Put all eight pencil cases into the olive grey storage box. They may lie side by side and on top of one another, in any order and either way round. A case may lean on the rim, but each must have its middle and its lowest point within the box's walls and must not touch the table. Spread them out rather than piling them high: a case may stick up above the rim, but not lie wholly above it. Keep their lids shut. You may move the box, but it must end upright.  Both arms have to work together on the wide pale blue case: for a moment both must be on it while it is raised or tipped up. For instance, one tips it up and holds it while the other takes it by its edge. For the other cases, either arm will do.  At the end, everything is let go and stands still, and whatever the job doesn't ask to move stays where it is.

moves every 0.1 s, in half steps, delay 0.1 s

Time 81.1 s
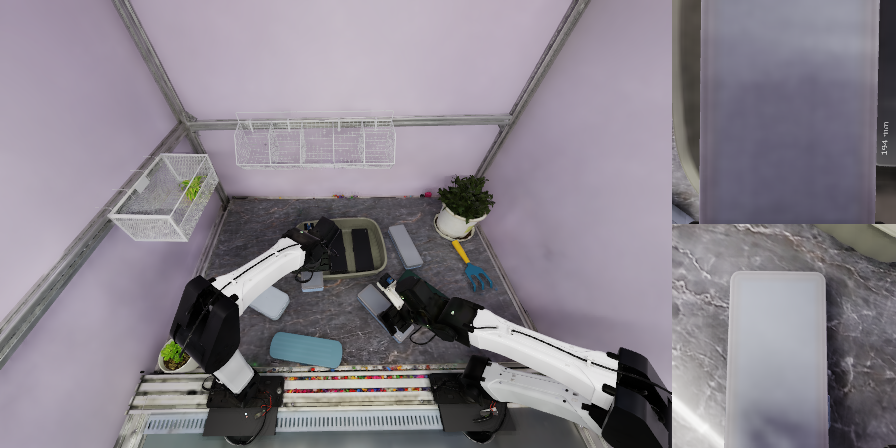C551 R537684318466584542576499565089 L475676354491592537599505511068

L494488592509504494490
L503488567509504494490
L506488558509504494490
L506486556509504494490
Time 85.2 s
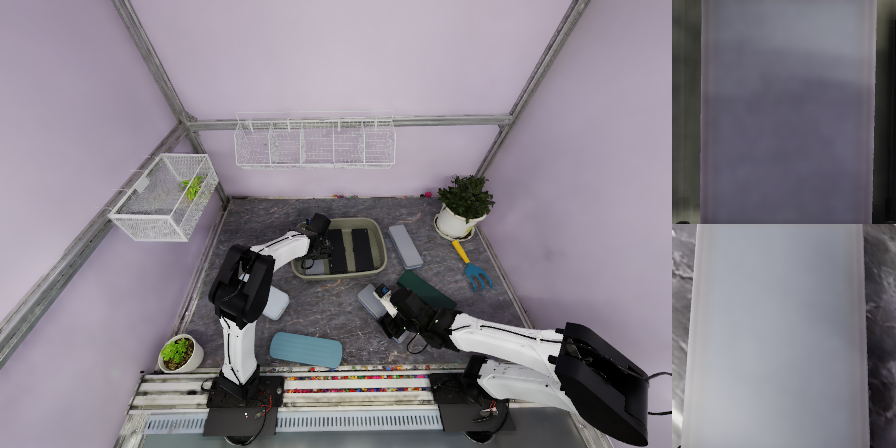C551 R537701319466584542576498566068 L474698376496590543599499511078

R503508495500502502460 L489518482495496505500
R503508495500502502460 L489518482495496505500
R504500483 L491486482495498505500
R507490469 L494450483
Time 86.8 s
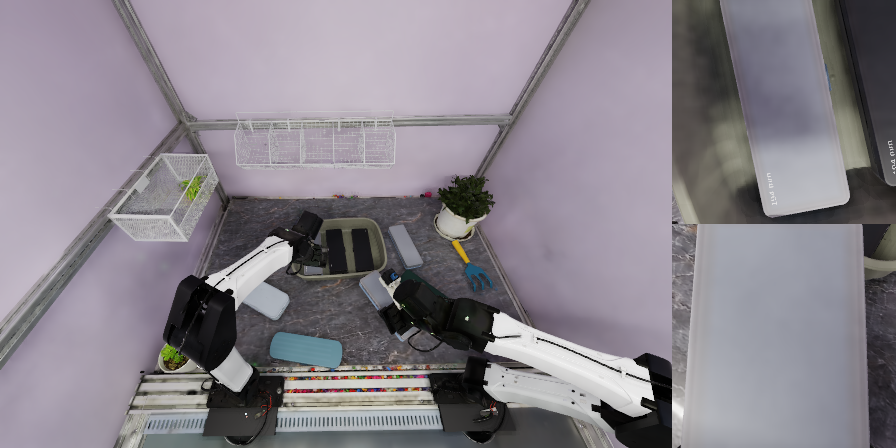C551 R534670315470584546584501554068 L472677356505591540598502482088

R466484579501522496490 L520476433501552496500
R461482582506520500490 L522478441501548496500
R458480585507520502490 L520484439501548496500
R454478586509520504490 L519486437501546496500
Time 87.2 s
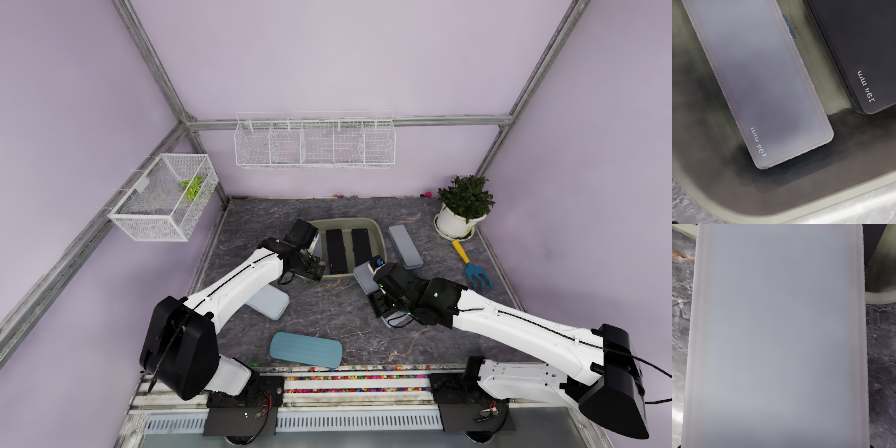C551 R527672327478586546589499546068 L473676346514591538592502460088

R452476588509520504490 L517484438501546496500
R452478588509522504490 L517484438500546494500
R455480590509522502490 L517486438499546494500
R457482589507522502490 L517488436499546494500
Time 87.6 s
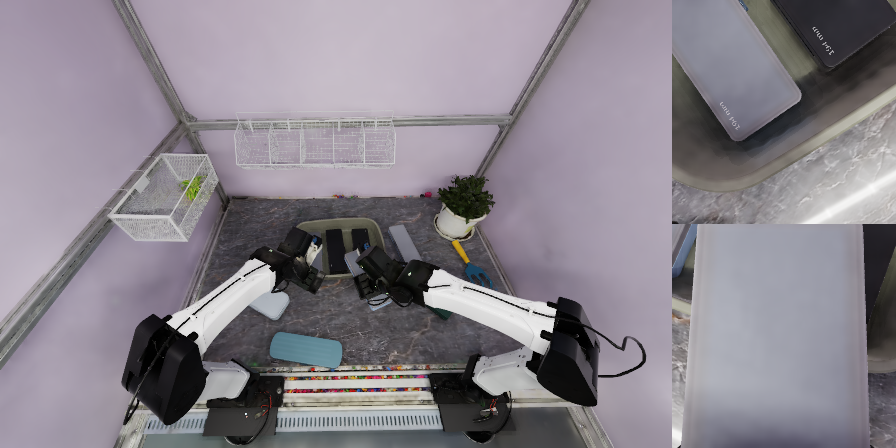C551 R519671338481585548592499539068 L474675339520591535584502446088

R459482589507522502490 L519490435499546496500
R460484586506522500490 L518490432499548494500
R463486584506522499490 L518490433499546494500
R467490581503522497490 L516492432499546494500
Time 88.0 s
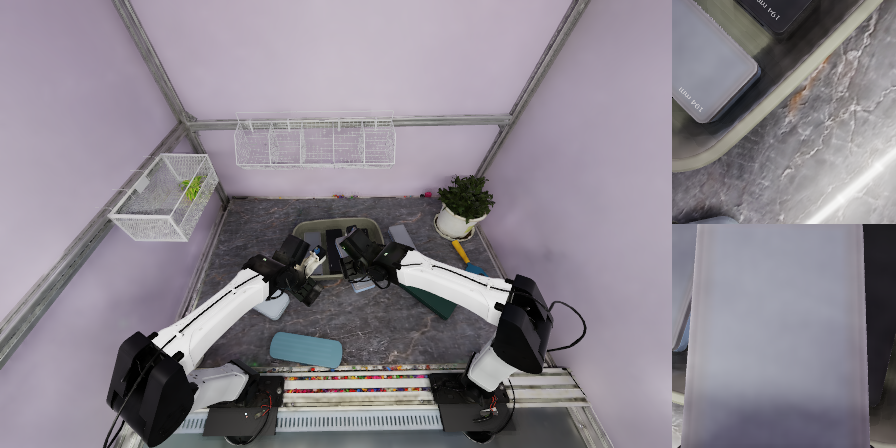C551 R508670353483584552595501530068 L475675330527591530571502429088

R471494580503522495490 L516494432499546494500
R474496577500524494490 L516496432499546494500
R476498576500524494490 L515498430499548494500
R475498574500524492490 L517498428499548494500
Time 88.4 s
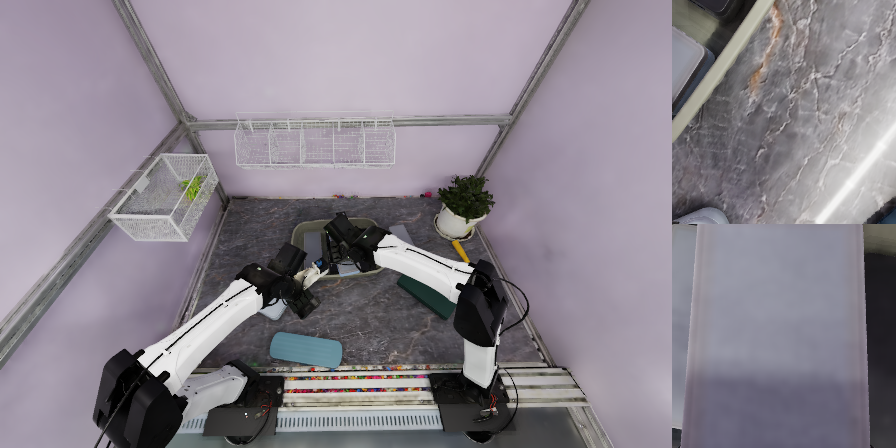C551 R500670364486583554597502523068 L475676323532592525558502419088

R484500568500522492490 L516498432497546495500
R493518553498520490490 L516502426496550493500
R504536538497520488490 L514506418496554493500
R514534521497516488490 L514512408496560493500
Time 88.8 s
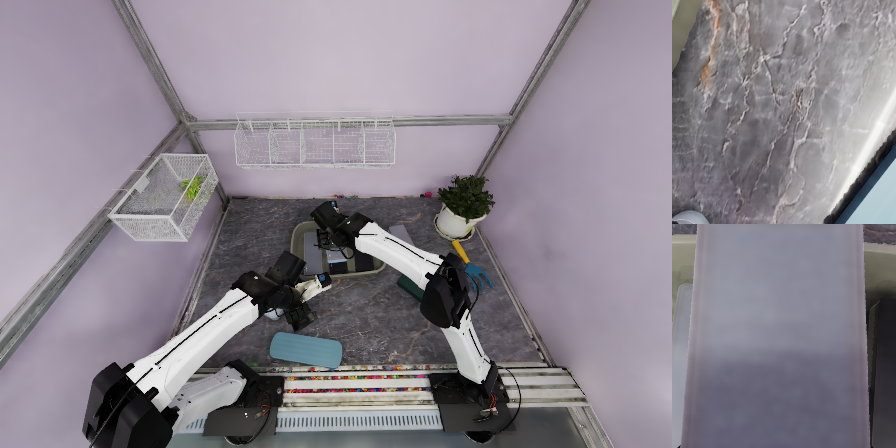C551 R494672374490583555599502515068 L476678313536592516537501407088

R519524512498512490490 L516512407496562493500
R522506505500508492490 L514506433496548493500
R518494508502508493490 L513508437496544493500
R518494508502506493490 L512508441496540493500
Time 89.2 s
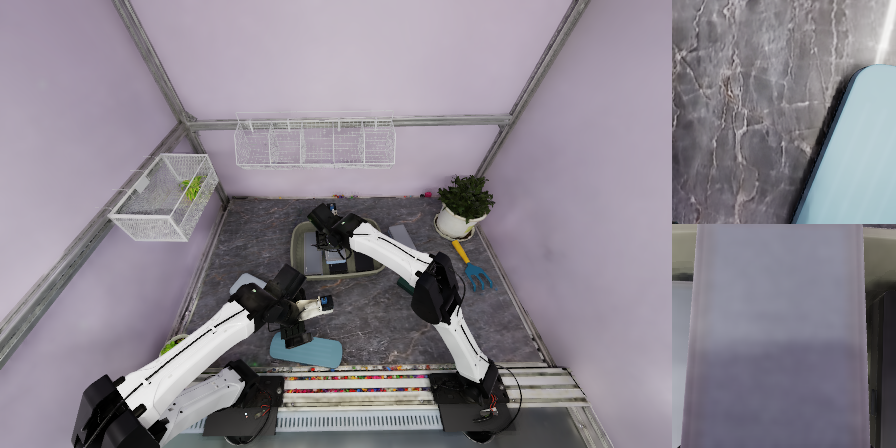C551 R494674374493584553599501513068 L477680305538592508519501402088

R518494508503506495490 L511510437496540493500
R515498509503504495490 L511502452496532491500
R512500505 L510500458496528491500
R507500502 L511500460496526491500
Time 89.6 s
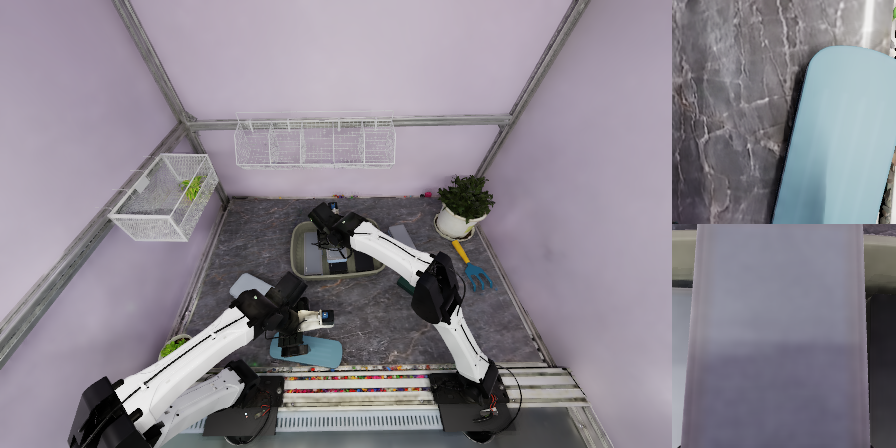C551 R496674376496584555599498511068 L477683299539592503505501400088

L510502458496524491500
L511502460496524491500
L510500465496522491500
L510500467496522491500
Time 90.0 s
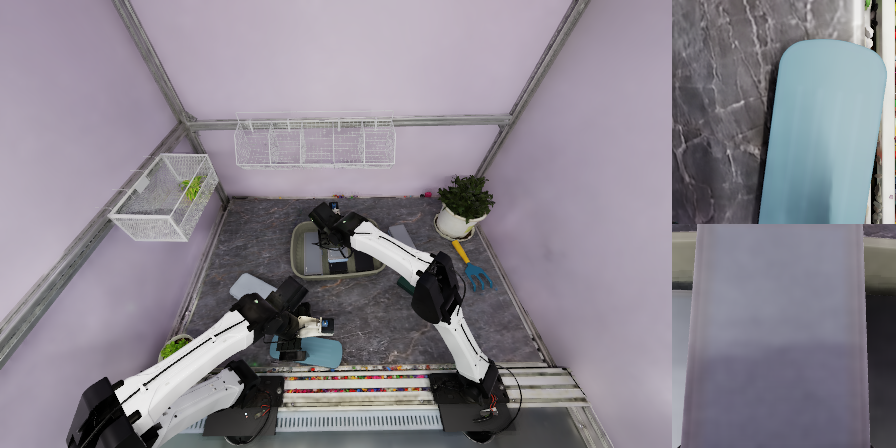C551 R496674376496584555599498510068 L477684296538592499496501400088

L510500467496520491500
L511496468496518491500
L512492474496514491500
L512490481496510491500
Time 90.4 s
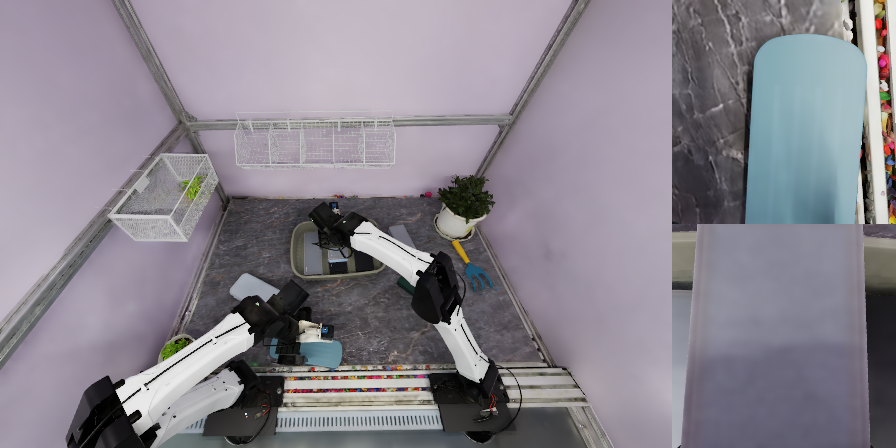C551 R496674376496584555599498510068 L477686294538592497490500400088

L510490481496508491500
L510490481496508491500
L510490483496508491500
L508492483496506493500
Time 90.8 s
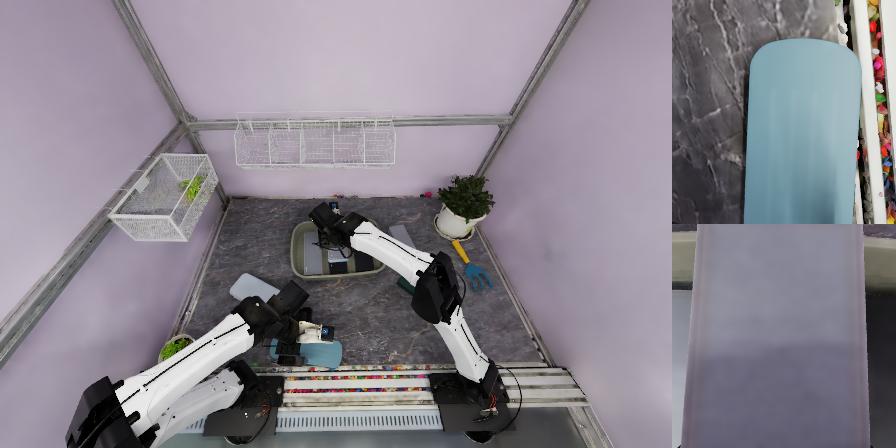C551 R496674376496584555599498510068 L478685293540592496488501401088

L505496486495504495500
L502498491
L499500496
hold
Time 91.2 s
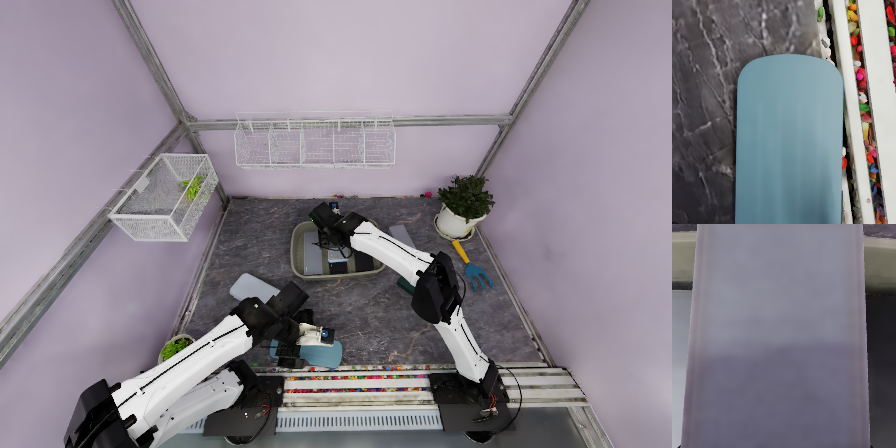C551 R496674376496584555599498510068 L479684291542590493486499401088

hold
hold
hold
R498526500500502500490 L499524502
R499554502500504500490 L499544502
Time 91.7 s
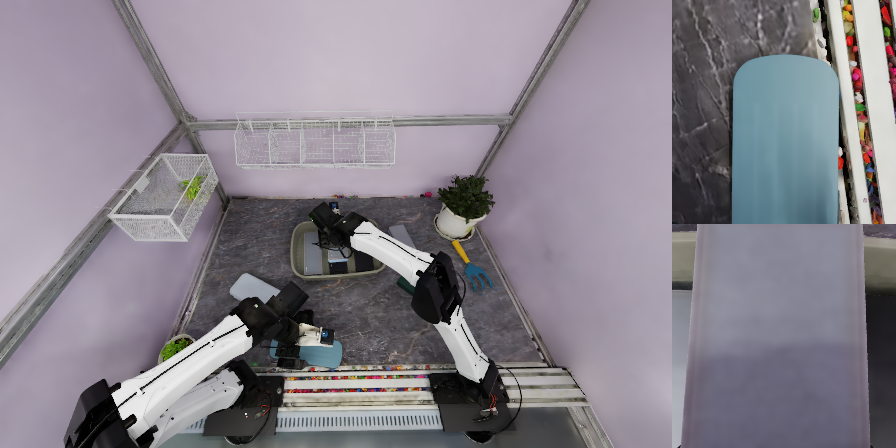C551 R496674376496583555599498510068 L479685291542590493486498401088

R500580502 L501562504
R501588504500506500490 L505564511
R498572507503506503490 L511552518507498496500
R493556512503506505490 L514542521509498494500
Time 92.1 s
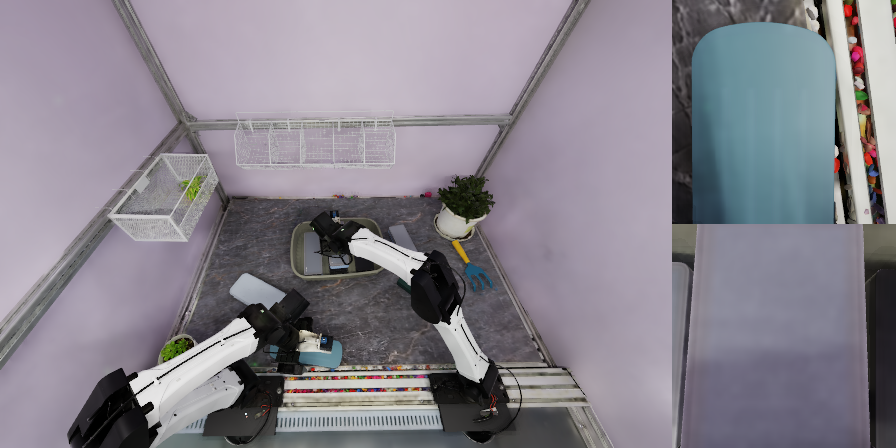C551 R498686375498585553599496509068 L477696288539591489486494401088

R494544510503504505490 L514532521511498493500
R496540507503504503490 L511530518507498496500
R499538502 L500534508
R499536502 L495534503
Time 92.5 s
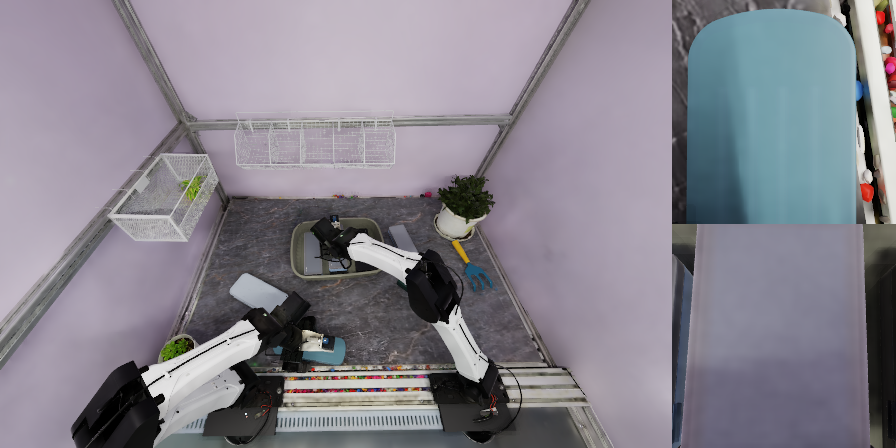C551 R497691376497584554600497509068 L481698292545589495485502401088

R500528502500502500514 L489530497498496507460
R502524501500502500513 L483526490494496508460
R504520501500502500511 L480524485490496511460
R504520499 L472528480487496514460
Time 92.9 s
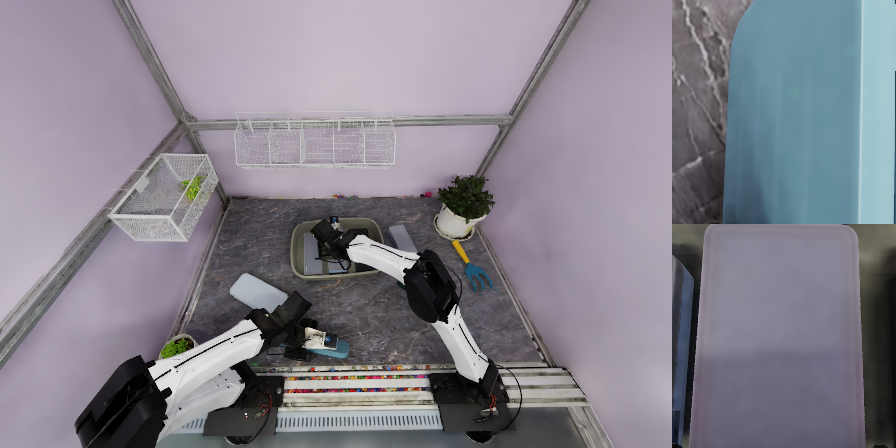C551 R496692376496583556600499509079 L484697296550587500484510402036

R505518497 L469532477485494516460
R505518495 L457544459479494522473
R505518495 L456548456475494523482
R505514497 L456546456477494522482
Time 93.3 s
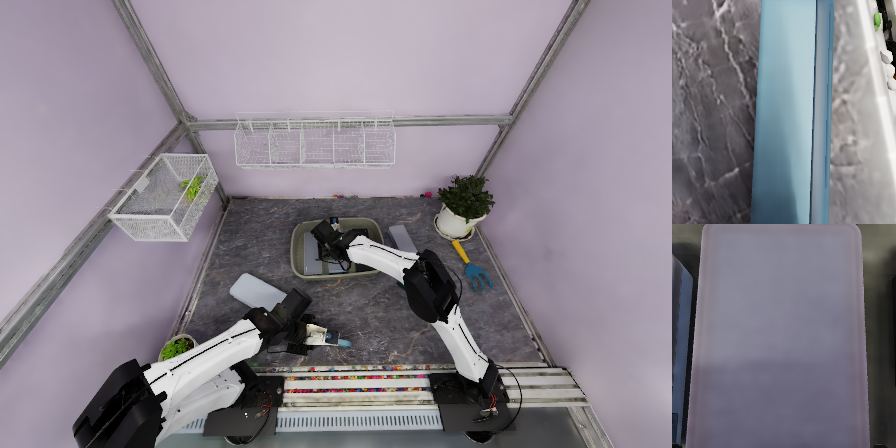C551 R496693376497583555600498509079 L485695297552586502484513402019

R502506500 L456546456477494522482
R502466500 L456524456477494522490
R502424500 L456502456477494522490
R504384499 L455472462475482523490
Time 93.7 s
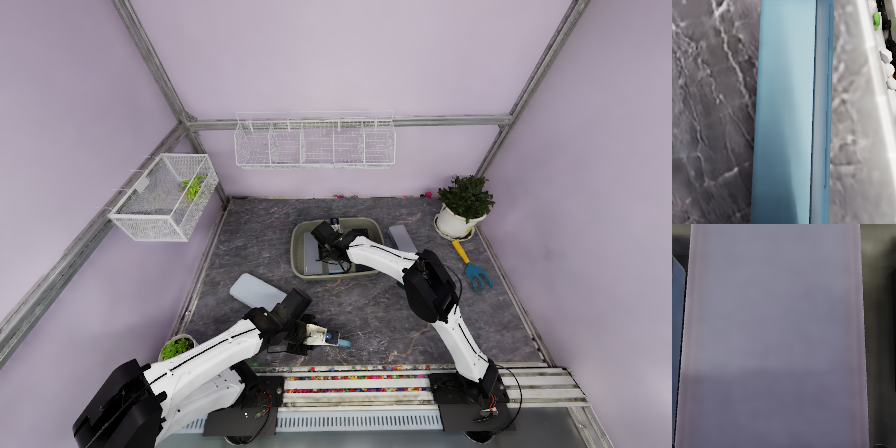C551 R497692376498584554600498508079 L484696296550587500484510402019

R508356498500498500500 L463440474480470519490
R538382478497490497510 L477422506489460513490
R568414458492484494510 L489416532498454507490
R577440452490482494506 L490436533497458505490
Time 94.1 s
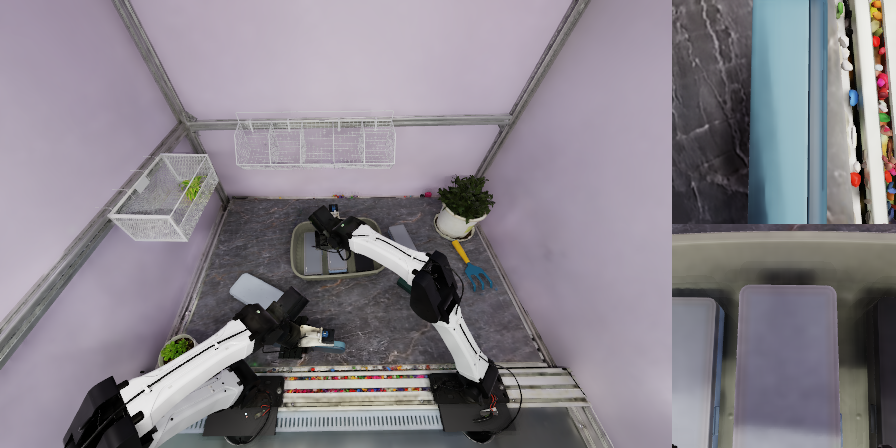C551 R501677374497584553599497510089 L480685294544590499499500400018

R573444455494478500500 L488452540497458505490
R565448457499474504500 L488458549499458504490
R566456450499472504500 L492454560503458503490
R541454467502476508500 L497462552505468503490
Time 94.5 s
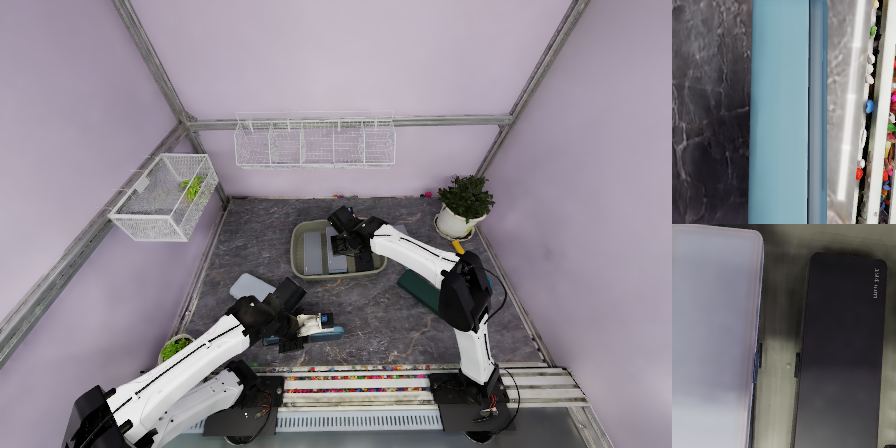C551 R515675367496588548598494518089 L478680299542591504516497401018

R536452472504474509500 L496466557505466503490
R542456471504472509500 L495470563505464503490
R559464456502470508500 L494466574506460500490
R544458470502476510500 L498470565508468500490
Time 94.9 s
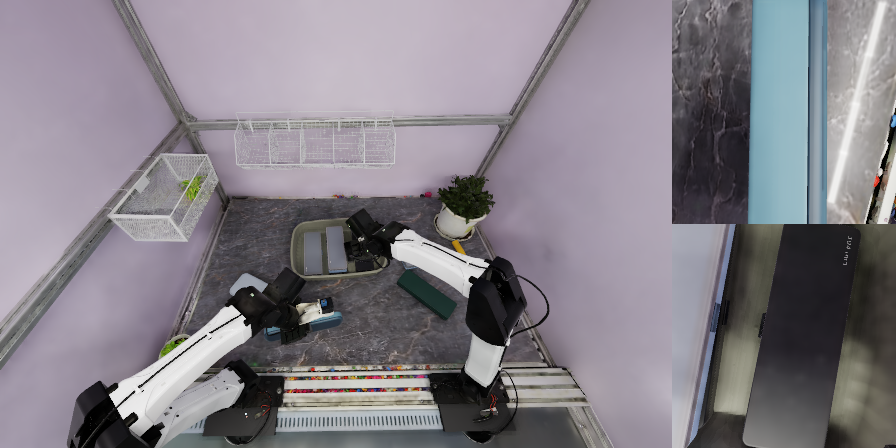C551 R524675362492589546597495526089 L478678304540591508529496404018

R540456471504474509500 L498472566508468500490
R542460469504472509500 L499474570508466500490
R558472452501470506500 L498472583510460499490
R540468463501474506500 L500472574512466499490
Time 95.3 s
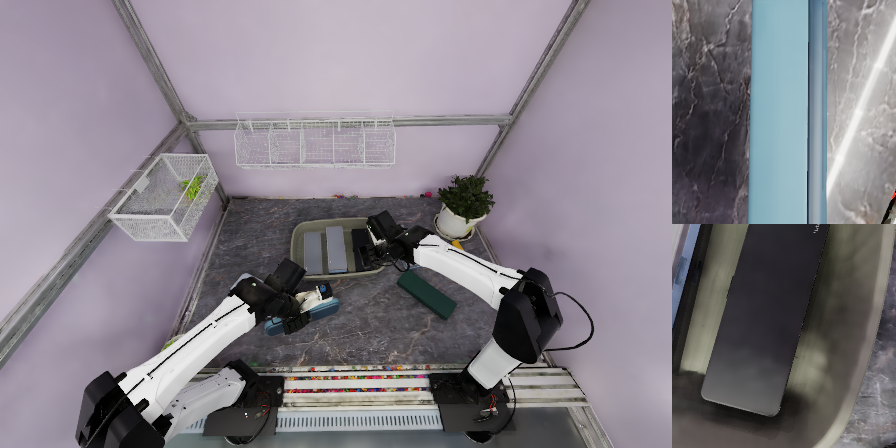C551 R535673356488589543594497534089 L477677312537592513543495410018

R541464467504474507500 L501472576512466499490
R544470462501470506500 L500474581512464499490
R561478447499468504500 L498476589512460499490
R545474458500472506500 L497476577514466499490
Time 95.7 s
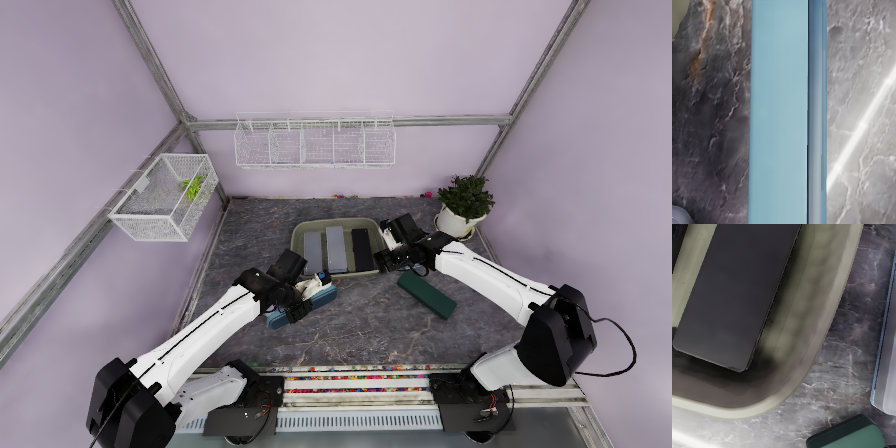C551 R546672352484590541591498541089 L477676319534592518556496417018

R545474458499472504500 L497476577514466499490
R547480451499468502500 L496476582514464499490
R559486440496466501500 L496478592512460499490
R547484449497472503500 L498478581512466499490
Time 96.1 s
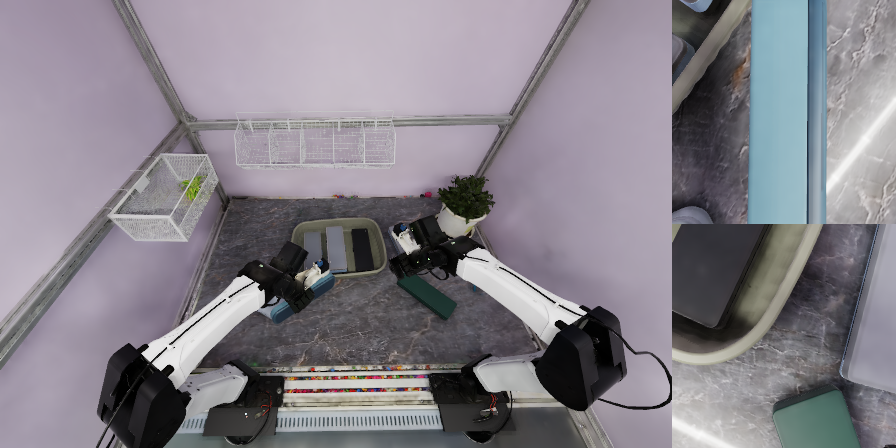C551 R555671348481590539588498548089 L476676326531593522565496424018

R543482450499470502500 L498478581514466499490
R546486447497468503500 L496476583514464499490
R558490436495464503500 L494476592515458500490
R542488446497470505500 L493478580515466500490
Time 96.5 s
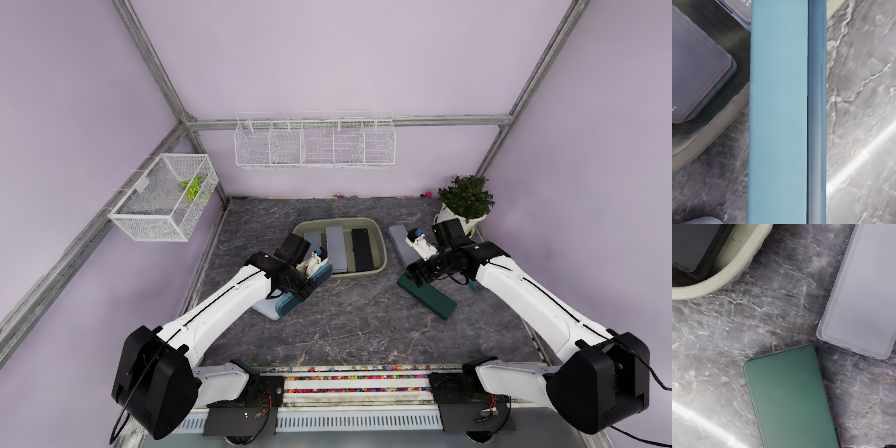C551 R568670342479591536584498555089 L476676335526593526576497436018

R528510448497466505500 L492478584515462500490
R520532449497464503500 L490478589513458501490
R523540451497466503500 L491476595513456501490
R519548462499468504500 L489478604515452500490
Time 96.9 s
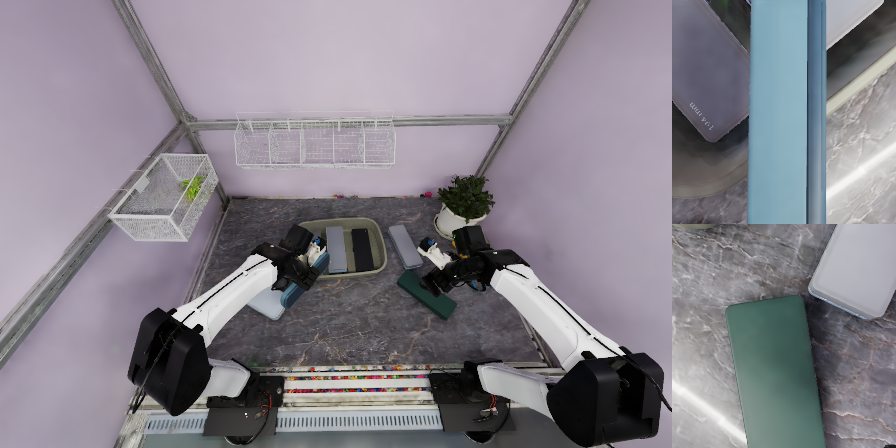C551 R575678335477593528578500563089 L476676344521593530585497448018

R506550476503464505500 L487480611515446500490
R495536487506470507500 L489480594515454500490
R487514497508476508500 L486480600515450500490
R484492504510482508500 L485478603513446503490
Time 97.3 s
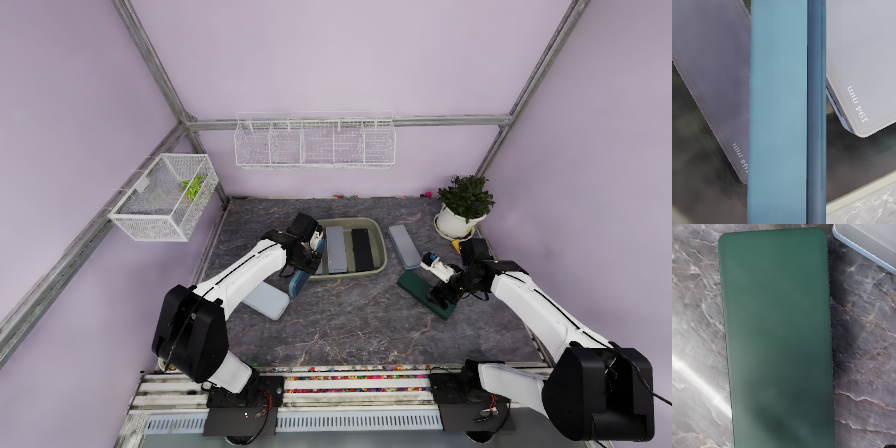C551 R577685333475594525571500570089 L475676355515593534594498466018

R484486502508488508500 L484478591513456503490
R483486498506490509500 L480482585511456503490
R484488496504492509500 L477486574509456504490
R484488494502492510500 L479484580509456504490
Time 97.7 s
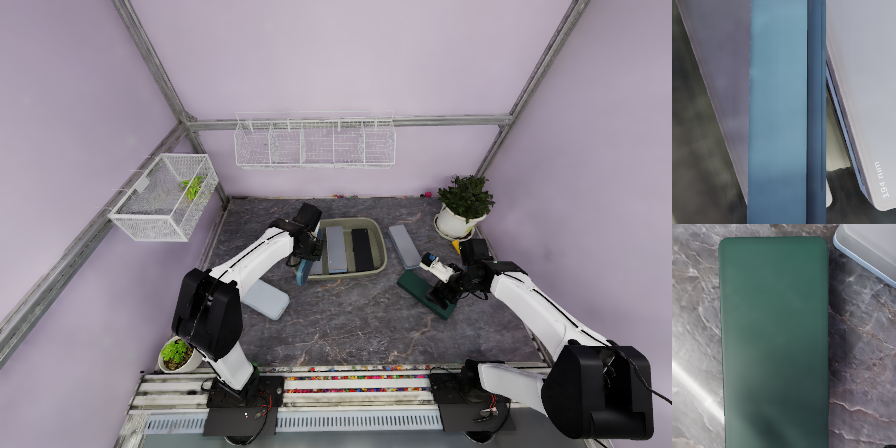C551 R576685334474593526570499572089 L475675364509592537598498481018

R486488495502494508500 L481486565509464504490
R490490494501496506500 L478488553508468506490
R495492495 L479488547508472506490
R499496496 L479486549508474506490
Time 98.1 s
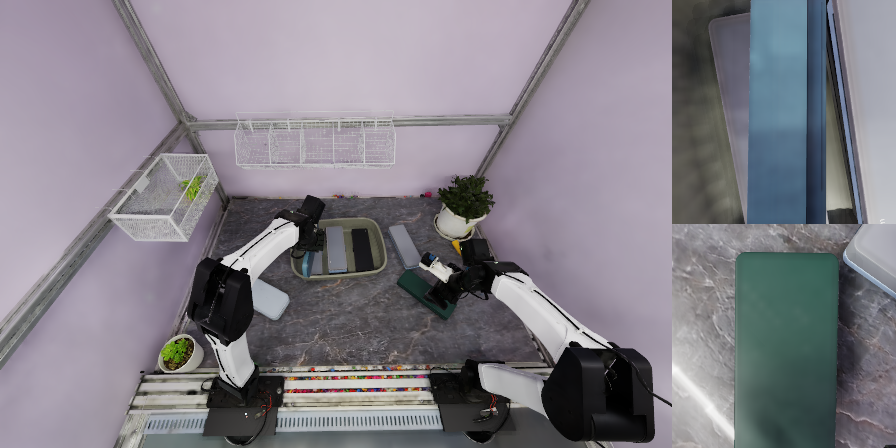C551 R575683333470591527568500574089 L475675371504592538600498493018

L479490547508474506490
L478490543508476506490
L480490542508478506490
L479488540508478506490
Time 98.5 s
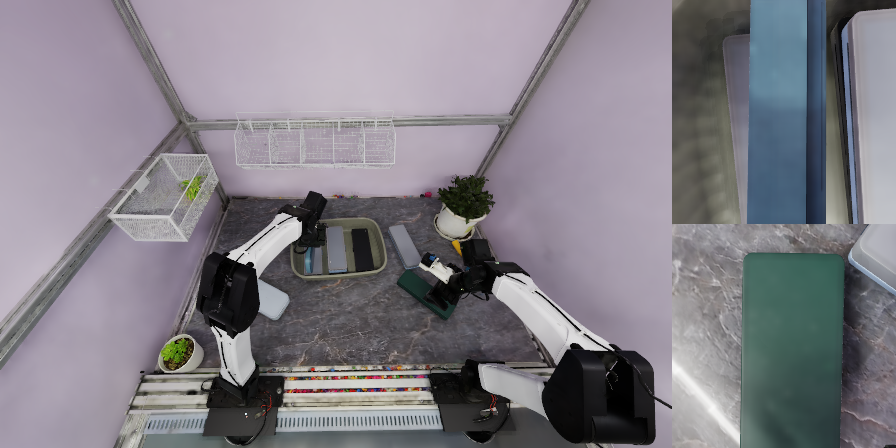C551 R575684333470592526567501574089 L475675375501593538600499501018

L480488542510478506490
L480490534508482506490
L480490528508486506490
L482490525508488506490
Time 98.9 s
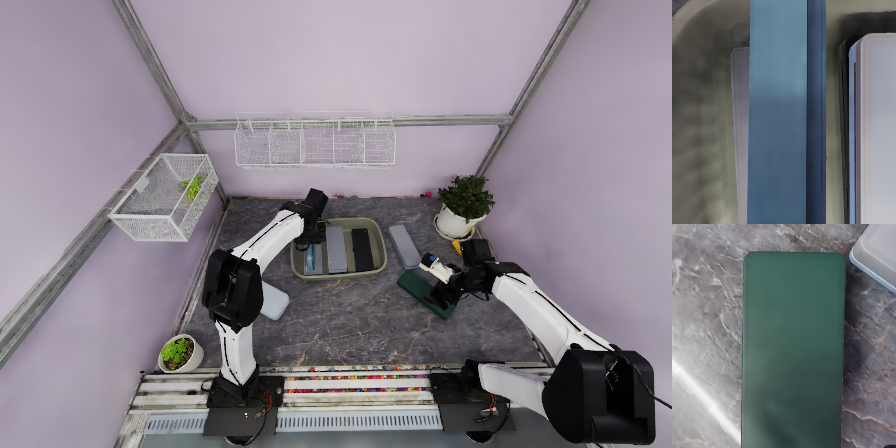C551 R575684333470592526567501574089 L474675376500593538600498505018

L482490525510490506490
L482490525510490506490
L482490525510490506490
L486490524510492506490
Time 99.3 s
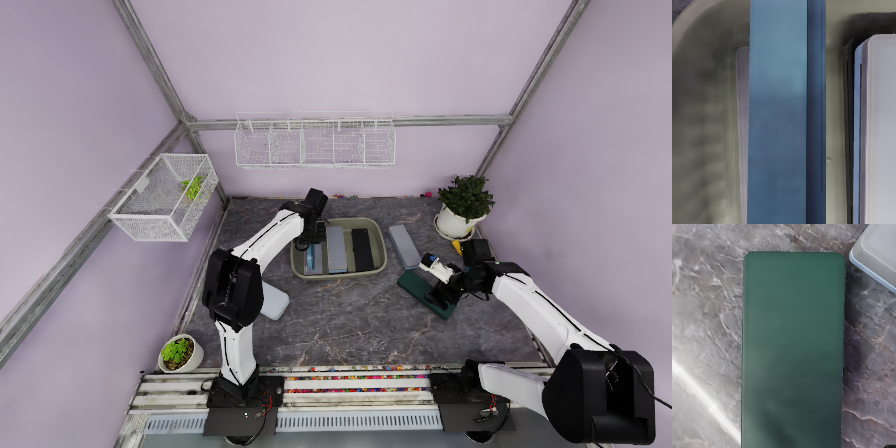C551 R575684333470592526567501574089 L473675377498592538600500507018

L492492518507494504490
L499494511
L501498506
hold
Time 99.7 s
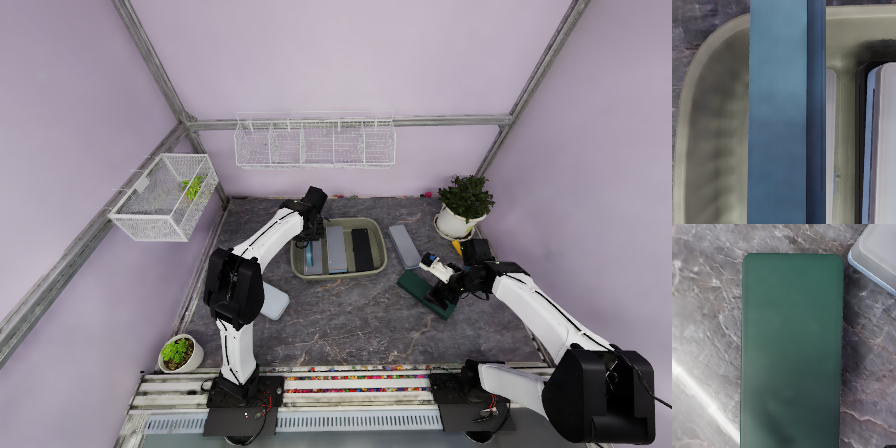C551 R575683333470592526567501574089 L472674379494591541599502510018

hold
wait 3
L498512499499500511490
L492522500496500524490
R502522501 L484536500495500538490
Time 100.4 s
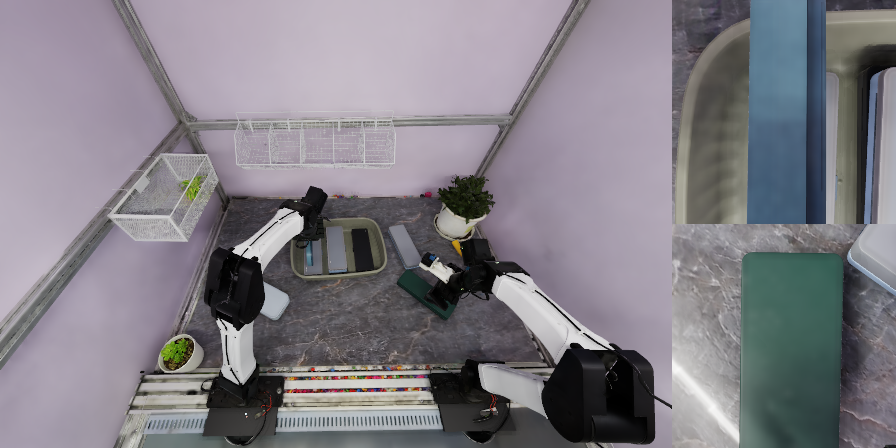C551 R575683333470592526568501574089 L471675380491591541599505511018

R505544503 L479544497493500547490
R505566505 L475544492492502551490
R506578500500500498500 L469538493492500551490
R503568503 L467528494493500547490
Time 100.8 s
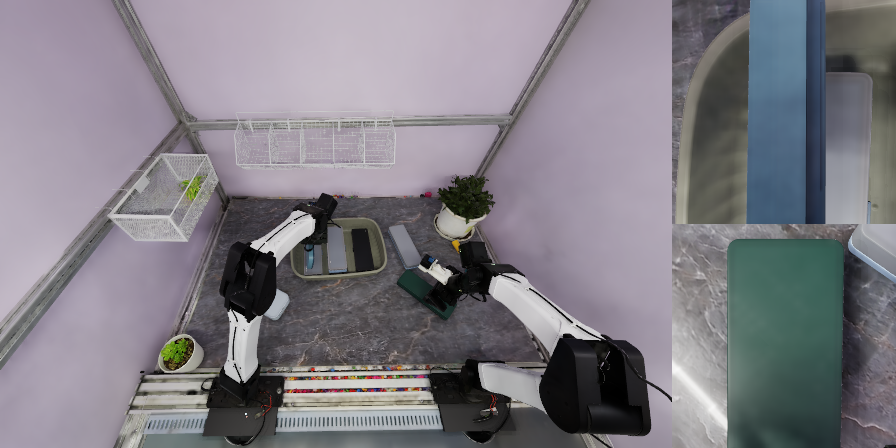C551 R576691333470592524568503573089 L470683381473588539596526510018

R501554506506500499500 L469522493494500543490
R500542508506500500500 L475516490495500530490
R499538504 L479512491497500521490
R499532502 L483508492497500513490
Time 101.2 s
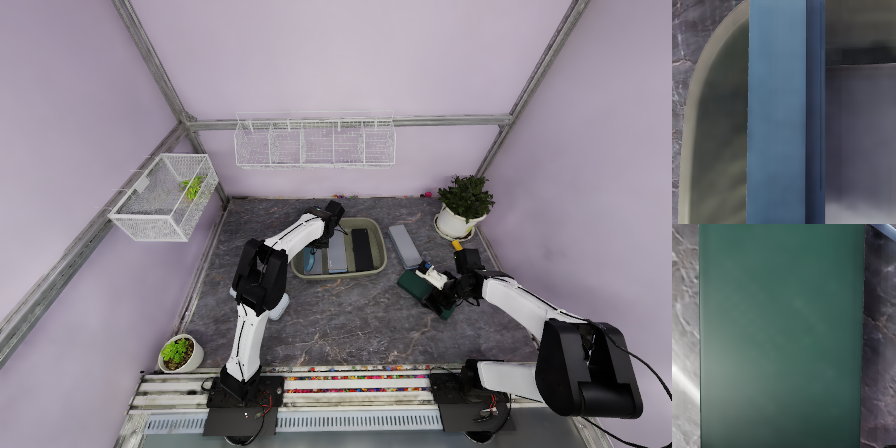C551 R576698334471592526568501573089 L468687381461584538592539509018

R498530499 L485508491497500511490
R499520496502500501460 L485510491497500511538
R499516494502500501460 L485508491496500509538
R498512492500498500460 L487508491496500509530
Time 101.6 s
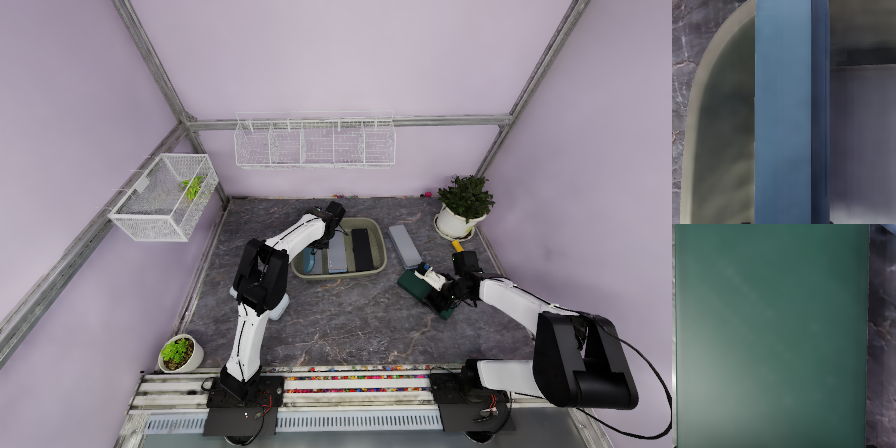C551 R576700335471592527568500573068 L468686382460583539591540510053

R498512492500498500460 L489510488494500508500
R498512492500500500460 L489512488494502508500
R498512492500500500460 L491512488493502506500
R498512492 L491510488495502505500
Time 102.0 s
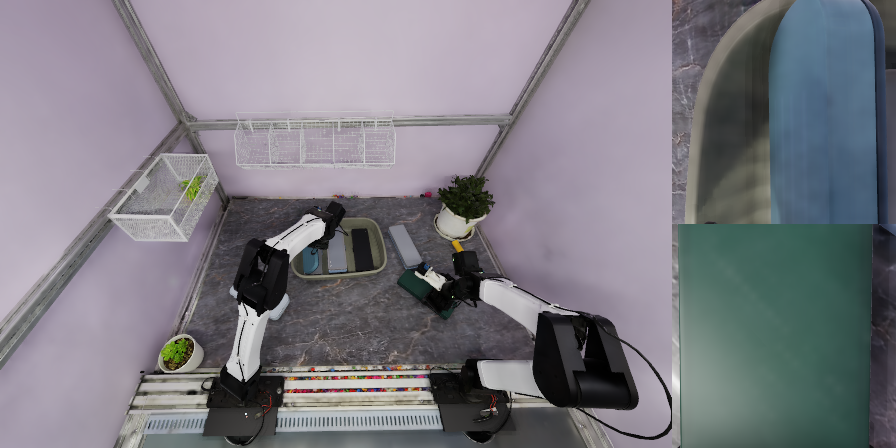C551 R576700335471592527568500573068 L467687382458582539591541510055

R498490492 L501500489495500503500
R498468492 L511486493
R498438492 L521474501
R499412496 L528466505
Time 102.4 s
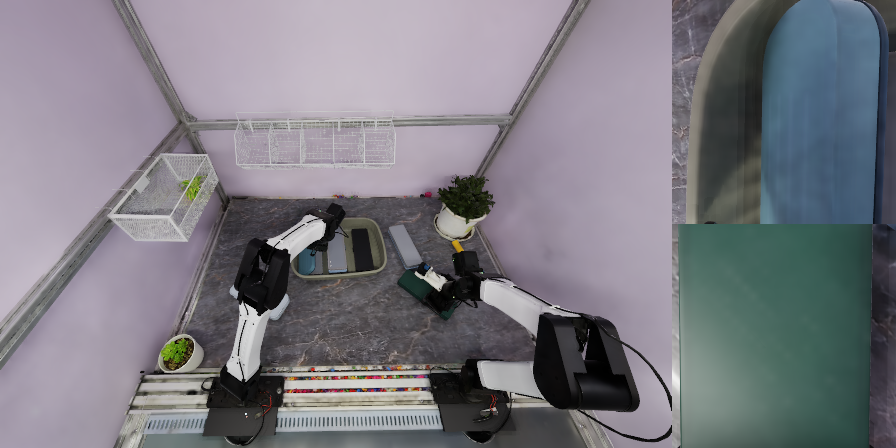C551 R576698334471592526569501573068 L467687380457583536590544508055

R500404498 L528466503
R497408488 L527466501
R497414478492498502490 L525466500
R496412476492498502490 L523464500
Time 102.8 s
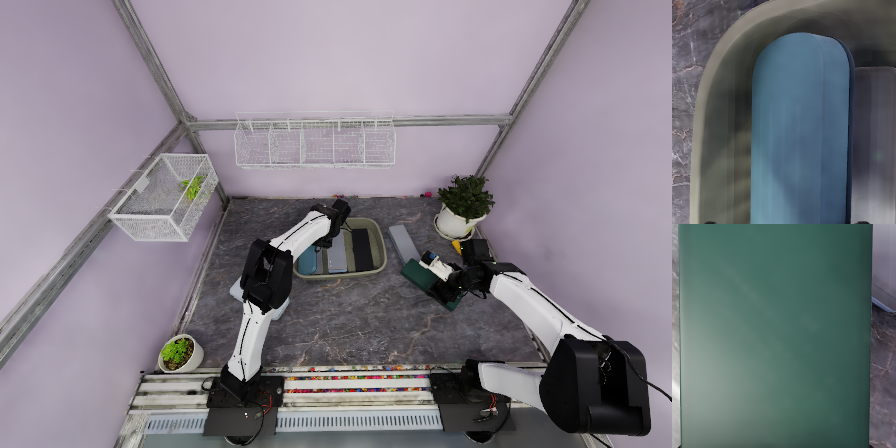C551 R576683337471591530569498573068 L471682382457582537590543508055

R480416493492504502490 L525452500
R460422506494512501490 L526440497
R442448523492520502490 L513452476501492498534
R432476534492528502490 L494472452501488496534
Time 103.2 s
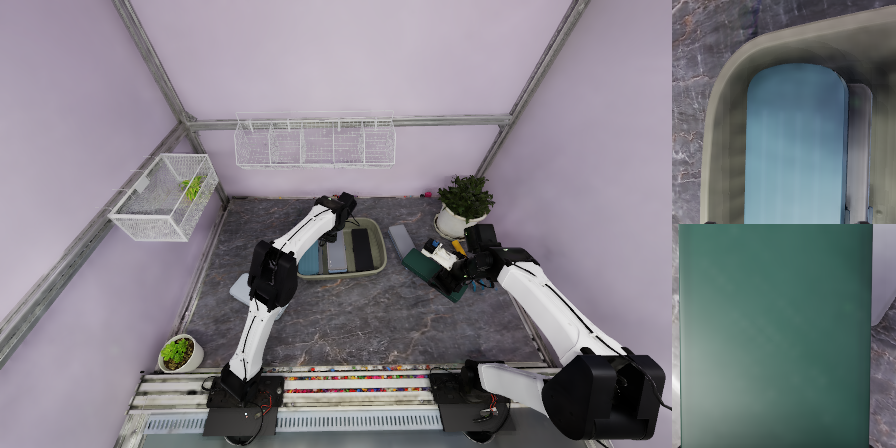C551 R570669340472591531570498571068 L475676382457582538590543510079

R435494543490536501490 L480490431499482494518
R457498536496532499490 L485476448504484491500
R456488548502534501490 L491456457515480484500
R453484557507534502490 L492454452517474479500
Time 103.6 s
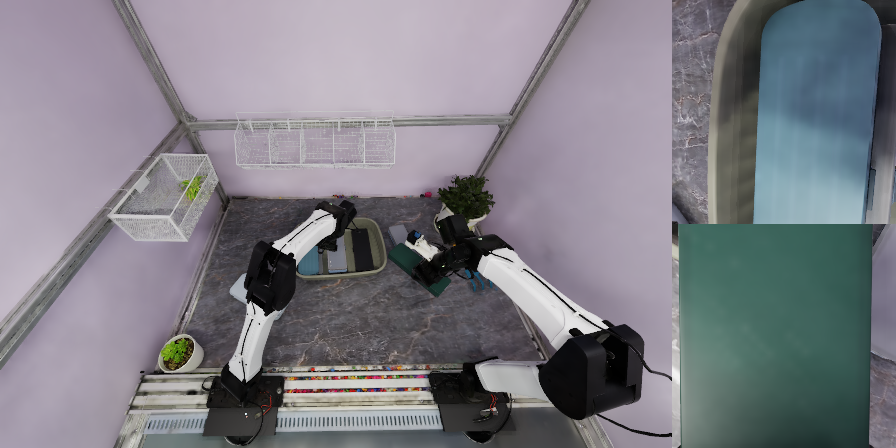C551 R563671343476593528578501563068 L472678374453582532588545514088

R435484568507534502490 L488464437515470478500
R450486556507528502490 L496468453515476480500
R450486556507532502490 L498472453515474478500
R448486556507534502490 L499476449515472478500
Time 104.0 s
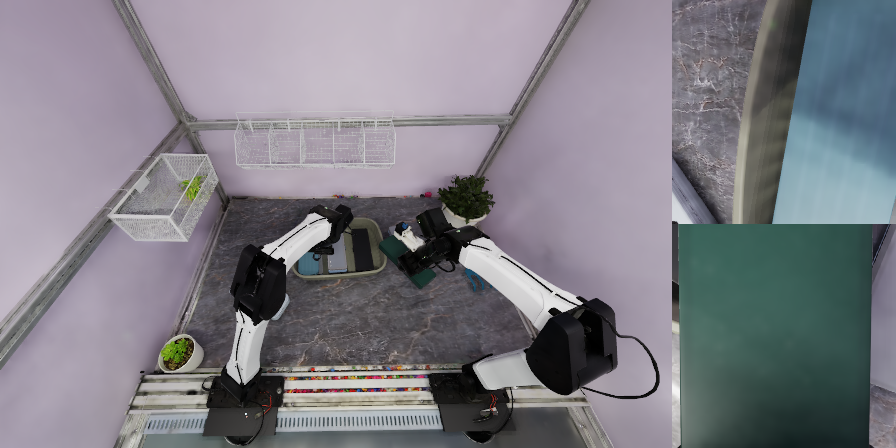C551 R554671351480593531585500553068 L468676366453583530588541526088

R432484567507534502490 L494478437514468476500
R447488553507528502490 L498476453513474478500
R451488552507530502490 L498476453515472478500
R450486554506532500490 L497482447517470477500
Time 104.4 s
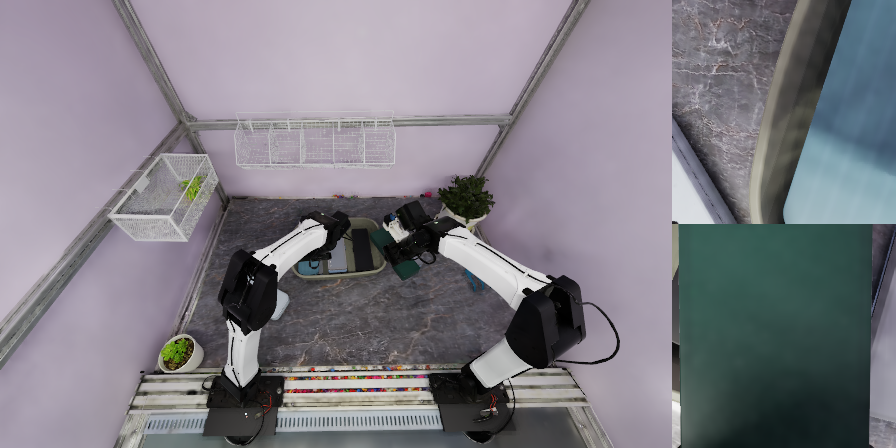C551 R545671358484593533590500543068 L466676359453584528585535539088

R434486564506534500490 L491486432515468478500
R450492546504526501490 L497482449514474480500
R454496538502528500490 L498482453515472480500
R455496540501532498490 L495490448515470480500
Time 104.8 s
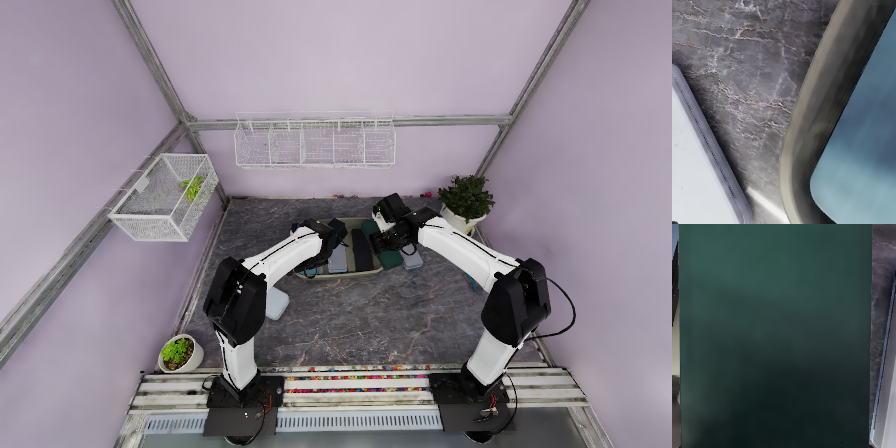C551 R534670368489592537595500530068 L463676350453584526580528552088

R438494555504534499490 L489498431515468480500
R454498537502526500490 L495492448514474480500
R464512528500528498490 L496496445517470479500
R468522529499530496490 L493504438519464479500
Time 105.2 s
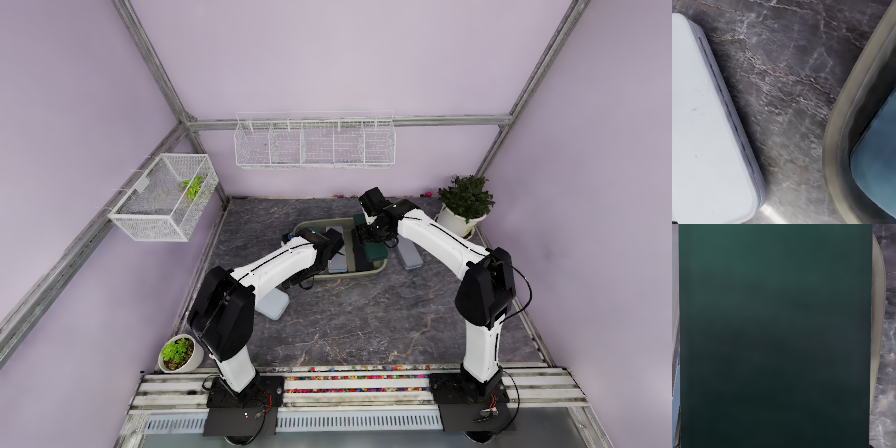C551 R526671374492592538598500520068 L460677342454585526575522562088

R469520531501526496490 L490508436514466482500
R479516516501518496490 L490508436516464482500
R498506499501512496490 L494510444518464481500
R504492499503508497490 L491514440516466482500
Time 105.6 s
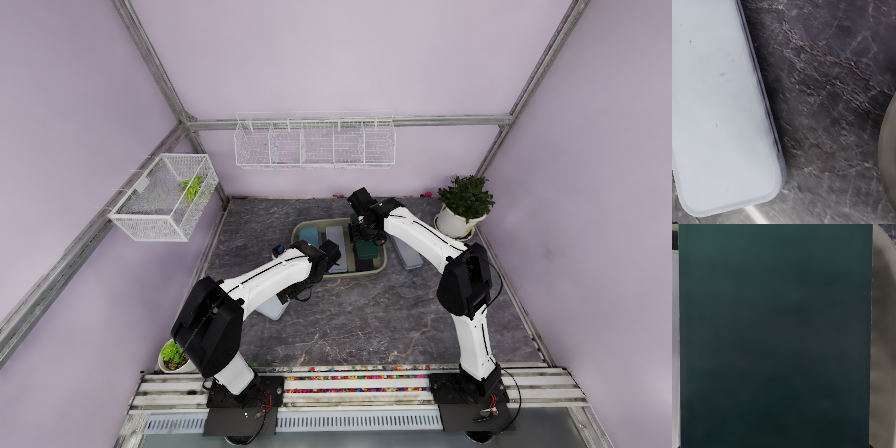C551 R522675378496593537599500511068 L456681331453585524564515575088

R502490501503506497490 L497508455515472484500
R500490502503504497490 L499506465513476484500
R500488502 L500506469511478487500
R499490502 L498508469509480487500
